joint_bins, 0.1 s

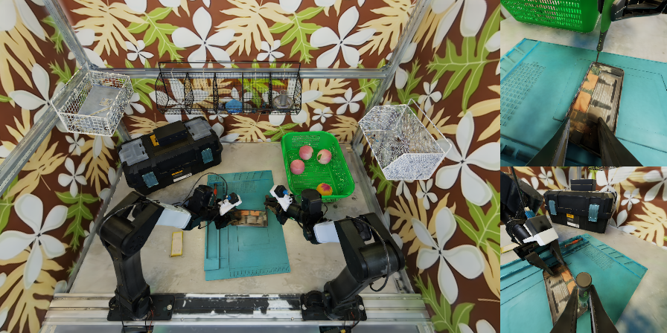R joints 14 93 26 43 -40 -17, 334 -111 101, 53 79 -31, 83 -55 2, 12. L joints -30 111 45 22 32 26, 324 15 23, 26 -77 -58, -94 -33 1, 39. Camera -124 -43 886, 63 0 -78, 0 -100 0

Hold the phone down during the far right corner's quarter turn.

139 124 122 133 154 137 0 128 128 128 128 128 128 108
